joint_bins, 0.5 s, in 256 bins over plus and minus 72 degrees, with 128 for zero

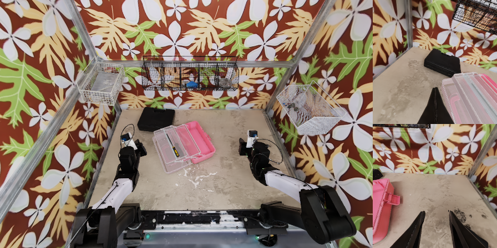R joints 11 71 21 31 10 2, 363 -266 152, 94 0 -33, 1 -100 3, 42. L joints 1 62 18 29 -5 -16, 345 323 171, 95 9 -28, 16 -96 24, 1. Camera -108 67 878, 63 -1 -78, -1 -100 0

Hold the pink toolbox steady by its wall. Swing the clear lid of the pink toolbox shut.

145 154 177 70 115 134 110 150 159 159 76 190 128 5
